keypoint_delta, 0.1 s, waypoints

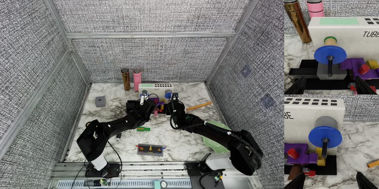R 199 709 484, 1 48 88, 100 -2 0, 81. L 12 699 506, 2 41 91, 100 0 -2, 79. Camera 887, 0 78 63, 100 1 0

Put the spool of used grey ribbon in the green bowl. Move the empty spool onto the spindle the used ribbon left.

R492496511497483510505488506 L499500500498499500507500501
